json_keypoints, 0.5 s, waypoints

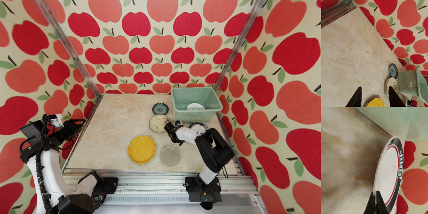R 295 -269 50, 41 -68 -61, 13 -62 78, 5. L 263 385 266, 86 -14 -49, 32 -60 73, 40. Camera -53 -54 793, 63 0 -77, 0 -100 0
{"right": {"points": [246.0, -187.4, 123.6, 293.6, -261.2, 41.0, 296.8, -276.4, 60.0]}, "left": {"points": [160.2, 401.9, 325.2, 272.8, 366.7, 288.1, 253.4, 402.6, 243.9]}}

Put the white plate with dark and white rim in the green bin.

{"right": {"points": [242.2, -192.8, 155.4, 288.9, -271.1, 76.7, 291.5, -283.0, 92.6]}, "left": {"points": [160.1, 402.0, 324.9, 272.8, 366.7, 287.9, 253.4, 402.7, 243.6]}}
